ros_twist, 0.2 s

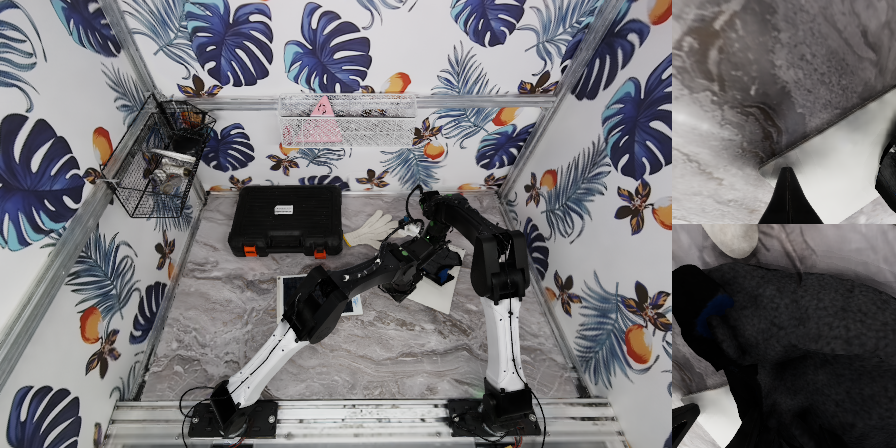R 434 -199 33, -8 19 -98, 60 -78 -20, 34. L 334 -142 18, 17 -24 -96, 59 -76 29, 0. Camera -121 60 897, 63 0 -77, 0 -100 -1

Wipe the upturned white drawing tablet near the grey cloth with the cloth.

right_twist: {linear: {x: -0.013, y: -0.051, z: 0.014}, angular: {x: 0.11, y: -0.08, z: 0.02}}
right_gripper: {position: 0.000}
left_twist: {linear: {x: 0.000, y: 0.000, z: 0.000}, angular: {x: -0.01, y: -0.01, z: 0.00}}
left_gripper: {position: 0.000}
